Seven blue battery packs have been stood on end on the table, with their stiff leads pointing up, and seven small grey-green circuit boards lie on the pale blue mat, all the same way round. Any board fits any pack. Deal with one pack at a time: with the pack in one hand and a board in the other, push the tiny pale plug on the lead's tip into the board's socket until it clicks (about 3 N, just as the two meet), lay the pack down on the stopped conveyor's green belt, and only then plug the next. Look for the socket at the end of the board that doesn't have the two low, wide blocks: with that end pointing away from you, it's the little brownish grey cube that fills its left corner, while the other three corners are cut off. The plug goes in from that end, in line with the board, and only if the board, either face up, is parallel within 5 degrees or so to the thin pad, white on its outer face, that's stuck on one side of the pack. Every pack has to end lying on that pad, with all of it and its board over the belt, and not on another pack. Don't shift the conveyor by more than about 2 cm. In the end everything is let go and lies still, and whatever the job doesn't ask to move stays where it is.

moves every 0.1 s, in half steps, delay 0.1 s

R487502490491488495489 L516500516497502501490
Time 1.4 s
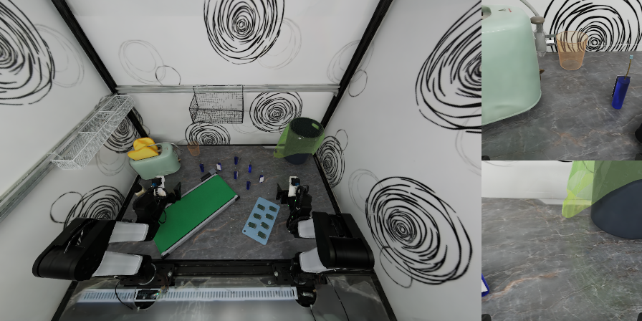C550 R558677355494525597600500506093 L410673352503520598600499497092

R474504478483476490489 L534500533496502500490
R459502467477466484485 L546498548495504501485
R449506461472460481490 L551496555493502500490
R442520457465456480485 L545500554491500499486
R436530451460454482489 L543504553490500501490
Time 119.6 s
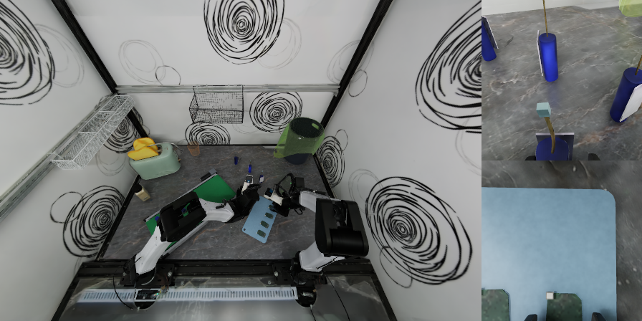C550 R541700334451584521544503590037 L510691363517536592598502482035

R504508498 L498496508
R503506499 L500498504
R503506499
R503504499
R502504497
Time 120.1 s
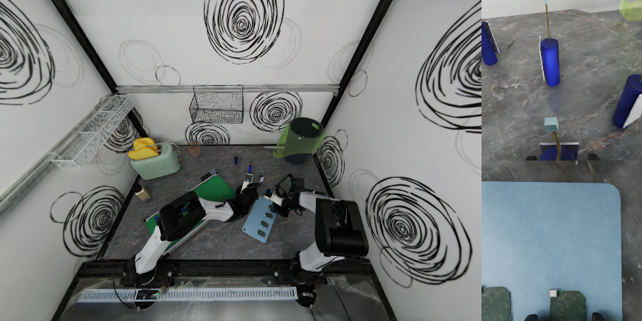C550 R541701334451585521544503590037 L510690364517535592598502481035

R502504497
R502504497
R502504497
R502504497
R502504497
R502504497
R504504498499500497463 L498502499500500500465
R502504497499500497463 L498502499500500500465
R500504493496500500478 L498502499500500500482
R498504492496500500478 L498500499500500500482
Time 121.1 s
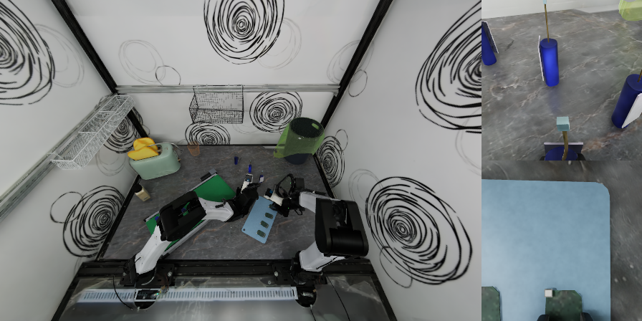C550 R542701335452585523544500590023 L510690364517535592598502481018

R500502493497500501478 L498502499500500500482
R500486493496502500490 L499490495
R500470493495502501490 L498476492
R491444492480508507490 L494460487
R482422494468516512490 L492442482
R465396508464522518490 L477422475505504512490
R451388504460524521490 L467402477514510520490
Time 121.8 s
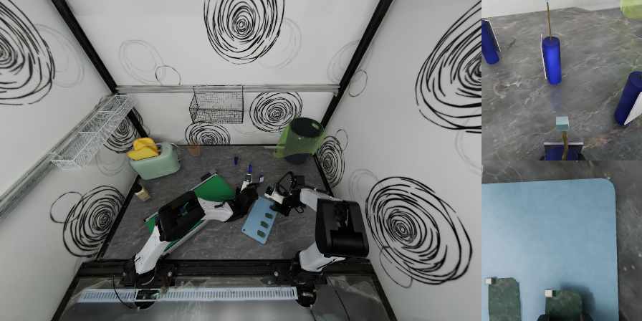C550 R542696334453587515548511587023 L508690363517537592598503481018

R433390492454524524490 L450394478522514529490
R421392485449526528490 L442396480528516532490
R418396483448526530490 L438404483529516530490
R419400484449526528490 L436408491530516529490
R435418485460522525490 L450418499526512519490
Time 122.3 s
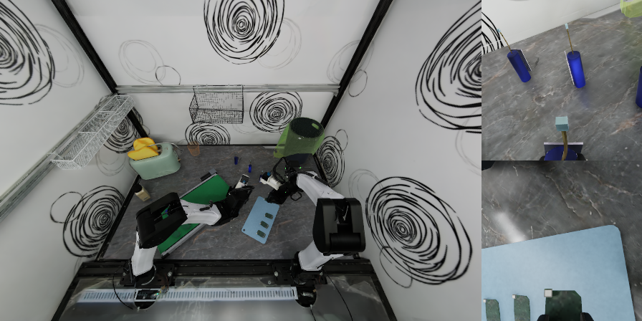C550 R532680335447585500558536573023 L498679358518532593593526473018

R435416488462522526490 L453418498526514519490
R433412489460524525490 L452418495526516519490
R438418495467518525490 L458426492523514516490
R434412494467520525490 L453420494525514517490
R432408491463522527490 L451418493527516518490
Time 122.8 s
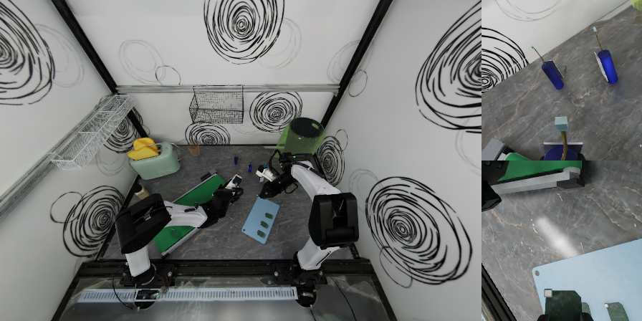C550 R523669334440579488563555555023 L487673357520526594585544470018

R437416494470518524490 L457428491523514516490
R433410496467518525490 L453424494525514517490
R430406494463520527490 L454424492526516519490
R437414496469518526490 L459434490522514517490
R435408493466520527490 L460430489524516518490
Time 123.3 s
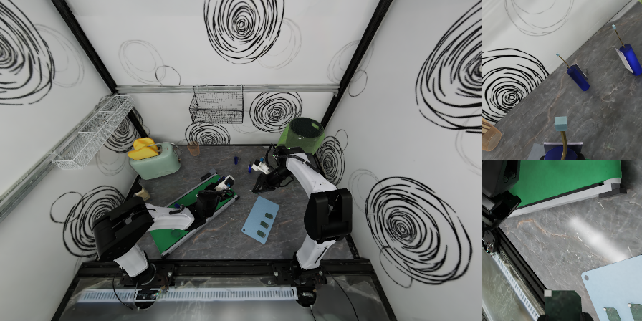C550 R514658334433572480564569535023 L476666356524521595574560469018

R433404492462522526490 L463432488526518519490
R438412495470518524490 L469442487522516517490
R433412492464520526490 L470438485526516519490
R429412491459522527490 L474436481528520523490
R421416494454524531490 L478434474530520529490
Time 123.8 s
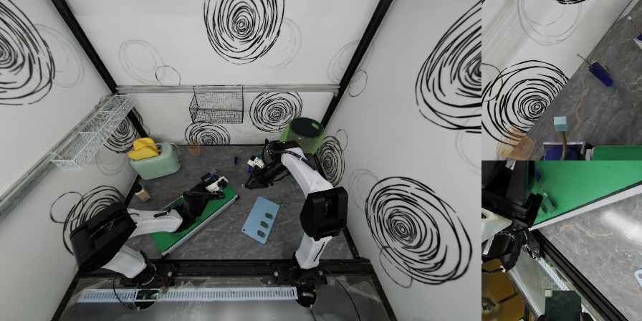C550 R505647333426562476561578512023 L468661355528516595561573469018

R417422492453526533490 L486430471531522530490
R423440493452528532490 L505436471532522532490
R431456495453528533490 L511448472532522532490
R451456497470520529490 L512462479524516523490
R455448502489512526490 L510468483518512513490
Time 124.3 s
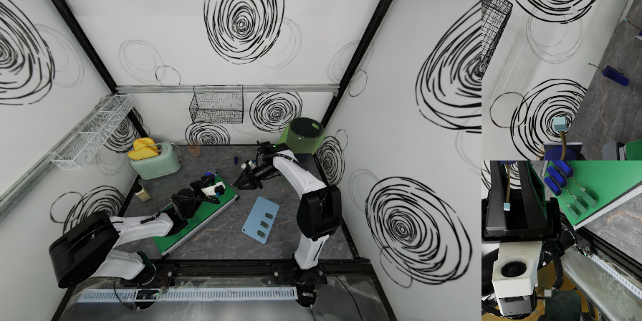C550 R494645331417548471555581478023 L466654351536510593542587474018

R458442506505506524490 L506464485512508503490
R459448499510500522490 L506462485511506497490
R464452498510498519490 L506464485510504494490
R470452499510498519490 L504466486508504493490
R472454500510498519490 L503468488507502492490
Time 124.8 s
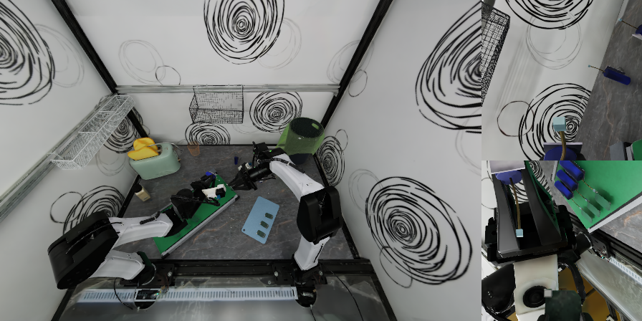C550 R488646332414543473550580467023 L467654351539509592534591477018

R472458500511496518490 L503468488507502492490
R470458499511496518490 L502468489507502492490
R475458499511496518490 L502468489507502492490
R480458498511496518490 L501474491506502494490
R486458496509496517490 L501486494
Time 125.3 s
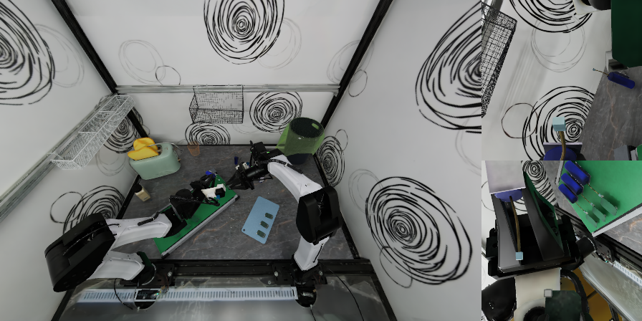C550 R485646333413543474549581467023 L467651350539507592535591478018

R487458495509496517490 L499496497
R488458493509494517490 L501498498
R488458493510494515490
R490460494510494515490
R493464496509496512490
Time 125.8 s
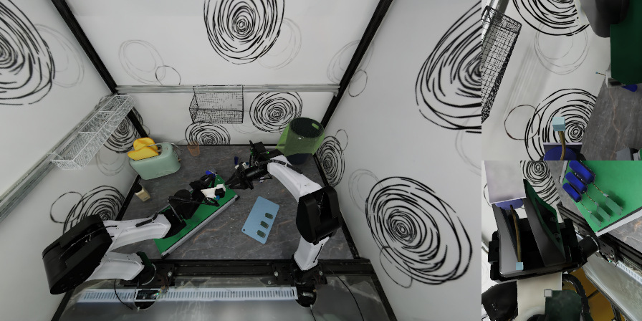C550 R484645333412540474547582467023 L467650349540506592536591479019

R496468500509498508490
R497478501509498505490
R499490502
hold
R500506500
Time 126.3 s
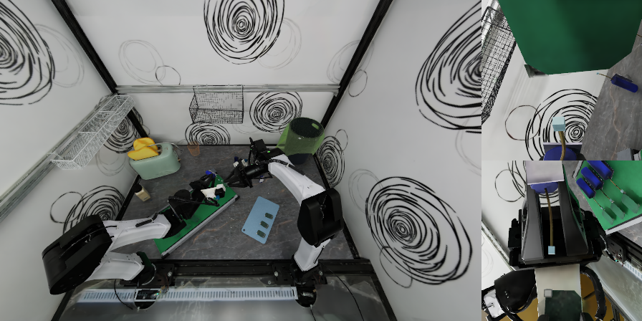C550 R484640333411537474543586472023 L467650349540505592536591479019

R500506500
R500506500
R502506501
R500506500
R500506500
R500506500
R502506501
R502506501
R503508499497502498490 L503500499
R503512499495502497490 L506500497500502500490
R503512499495502497490 L511500493
R501512498495502497490 L515500490500506500490
R503512499495502497490 L515500490
R503512499 L511502493
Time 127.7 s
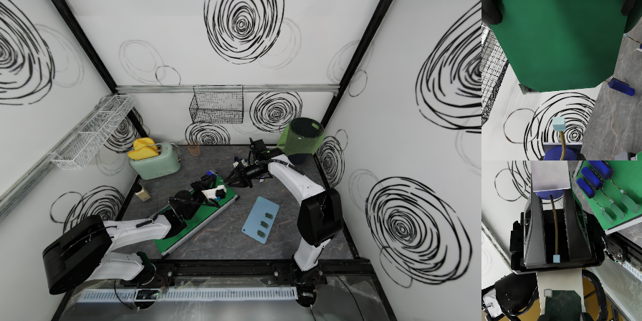C550 R484641333411537474543586472023 L469650348541505591536591478019

R502516501 L508500493
R501520503 L505502496
R498520508 L506500497500504500490
R495520513 L506496497
R492528521503504495490 L517484491505508496490
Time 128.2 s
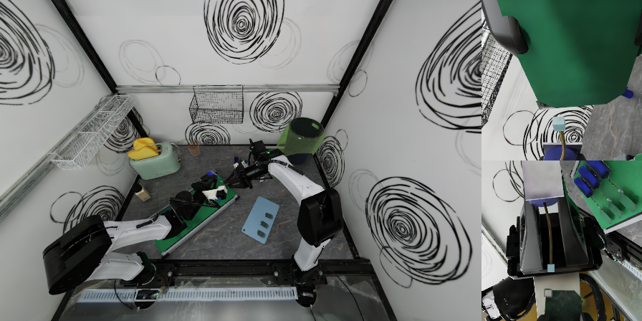C550 R484642332411537474544585471023 L469650347542505591536591478019

R490538529507508492490 L525472484508514493490
R488552541510510487490 L540454475514524487490
R488564553514510483490 L557432466520532481490
R488568565518510480490 L570408455526540476490
R487580575521512475490 L580390445530548471490
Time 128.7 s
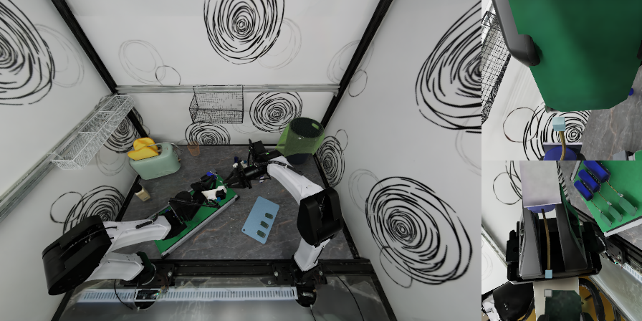C550 R483643333411537474544585470023 L468650347541505591536591478019

R489578572520512477490 L583390444530548471490
R492574567520512477490 L584390442530550471490
R496570563523514476490 L584390442532550472490
R496572563523514476490 L584390442532550472490
R496572563523514476490 L584390442532550472490
R496572563523512476490 L584390442532550472490
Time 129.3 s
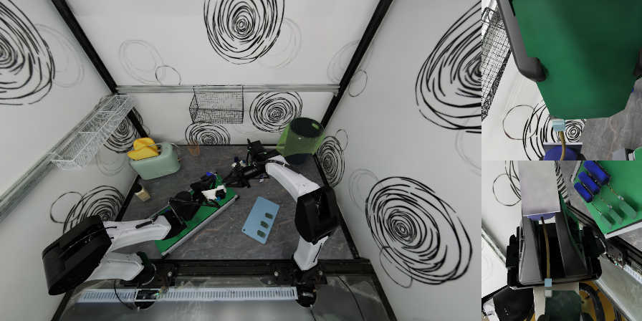C550 R481644334411537474544585470023 L468651348540506592537590478019

R496572563523512476490 L584390442532550472490
R496572563523512476490 L584390442532550472490
R496572563523512476490 L584390442532550472490
R496572563523512476490 L584390442532550472490
R496572563523512476490 L586390443532550472490
R496572563523512476490 L586390443532550472490
R496572563523512476490 L586390443532550472490
R500500500500500500490 L500500500500500500490
hold
L504498498
R501506503 L506496497
R501506503 L506496497
R501506503 L506496497
R501506503 L506496497
R501504503 L506496497
R501504503 L505496499
R501504503501500498515 L504496498
R501504503501500498515 L504496498
R501504503501500498514 L504496498
hold
L495502504
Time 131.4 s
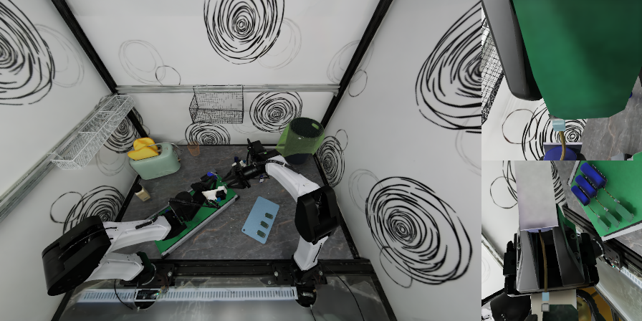C550 R482645335411538475545584471037 L469650347542505591537590478019

L495502504
R513496514 L485506498492498509490
R526494527 L477508491487500515490
R549502528504496500500 L471514483475502527490
R569510521513494498500 L464528482466502538490
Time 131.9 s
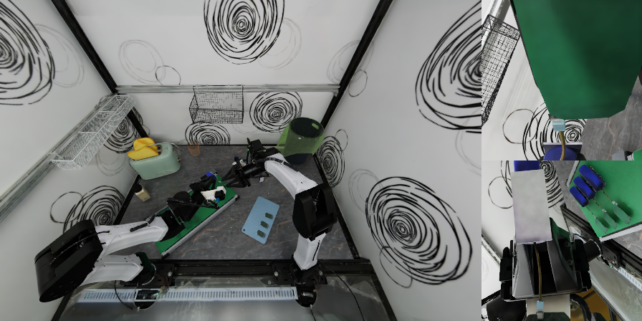C550 R483645337412539474546584472037 L468648345542507590536590476019

R578522501522486494500 L459550483459502548490
R578530485531480490500 L455568481453504554490
R577538475538474485500 L450586478451504557490
R577542470544472484500 L446592474448506558490
R577548466544472484500 L443590472449506556490
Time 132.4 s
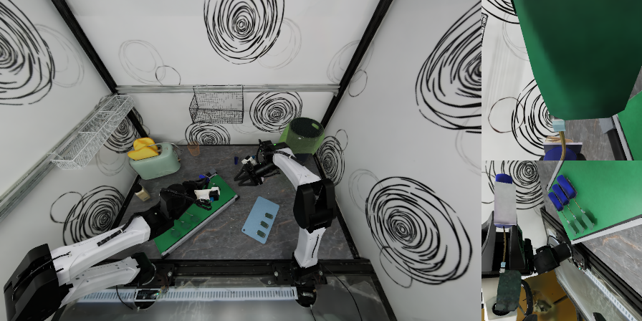C550 R496650340416547475551586491037 L460650342539532586516590459019

R580550461545472482500 L440584468450506554490
R579540460548472484500 L440578468451506553490
R578532462551472483500 L441576466451508553490
R577532466553472484500 L442574469451508553490
R577538470553472484500 L445580468451508553490
